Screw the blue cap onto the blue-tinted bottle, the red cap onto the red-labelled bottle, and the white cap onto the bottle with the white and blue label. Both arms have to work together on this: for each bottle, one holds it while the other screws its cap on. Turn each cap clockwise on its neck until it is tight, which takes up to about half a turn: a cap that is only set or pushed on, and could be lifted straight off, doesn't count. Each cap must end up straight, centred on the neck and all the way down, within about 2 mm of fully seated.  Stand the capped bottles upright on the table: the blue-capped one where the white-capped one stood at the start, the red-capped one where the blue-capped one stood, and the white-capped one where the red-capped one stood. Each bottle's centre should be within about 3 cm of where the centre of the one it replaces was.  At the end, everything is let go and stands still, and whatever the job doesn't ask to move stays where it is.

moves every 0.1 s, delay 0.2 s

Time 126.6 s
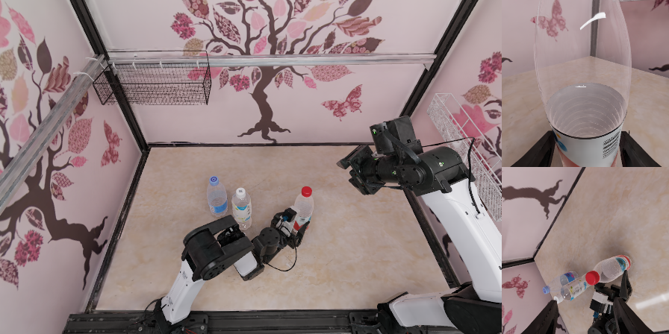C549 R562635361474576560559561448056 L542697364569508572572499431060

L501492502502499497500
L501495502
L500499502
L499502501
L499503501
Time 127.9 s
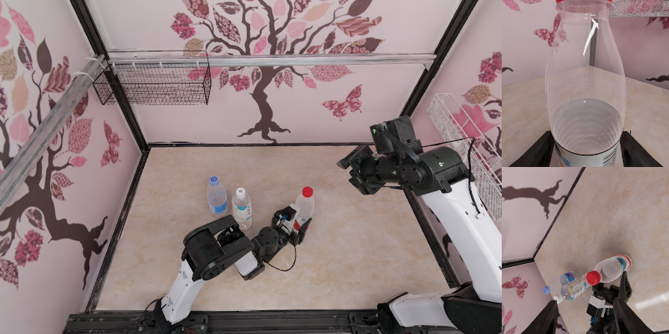C549 R562635361474576560559561448056 L543692364570501572572498430064

L500503500
L499503500
L500502500
hold
hold
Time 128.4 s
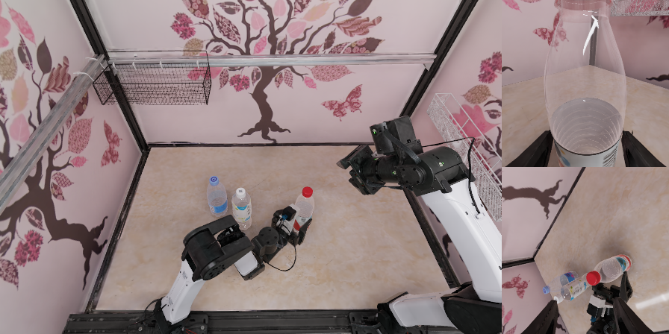C549 R562635361474576560559561448056 L542692364570502572572498430066

hold
hold
L500499500500500500506
L500499500500500500506
hold
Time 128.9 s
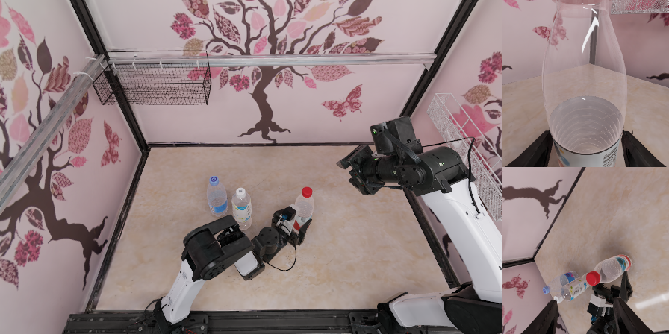C549 R562635361474576560559561448056 L542693364570502572572498431067

hold
hold
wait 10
L493498494500500500521
L487497487500500500521
L478495477501500500512
